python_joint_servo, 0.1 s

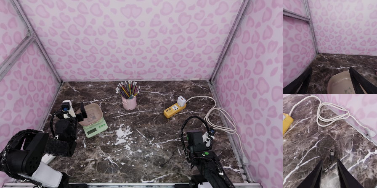R joints 8 42 17 -31 32 39, 203 -362 76, 54 -45 -71, -65 -76 -1, 35. L joints -6 90 15 77 -16 4, 382 316 185, 98 19 3, 19 -98 -5, 92. Camera -132 -66 886, 64 2 -76, 1 -100 -2
right.servo_j([0.146, 0.742, 0.296, -0.537, 0.557, 0.688])
right.gripper.move(0.035)
left.servo_j([-0.100, 1.567, 0.269, 1.345, -0.276, 0.071])
left.gripper.move(0.092)

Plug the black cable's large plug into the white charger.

right.servo_j([0.105, 0.687, 0.247, -0.561, 0.491, 0.624])
right.gripper.move(0.034)
